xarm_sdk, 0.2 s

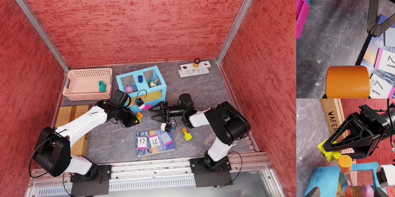R 249 -24 138, 2 99 -11, 20 11 97, 60. L 232 63 104, 6 -54 -84, -84 -49 25, 27. Camera -119 4 887, 53 -1 -85, -6 -100 -2
right.set_servo_cartesian([249.1, -23.6, 137.9, 96.7, -11.4, 177.8])
right.set_gripper_position(573)
left.set_servo_cartesian([231.9, 63.1, 103.6, 163.5, -28.8, -51.8])
left.set_gripper_position(262)

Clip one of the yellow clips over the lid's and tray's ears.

right.set_servo_cartesian([249.3, -17.3, 135.5, 97.2, -12.2, 177.5])
right.set_gripper_position(584)
left.set_gripper_position(162)
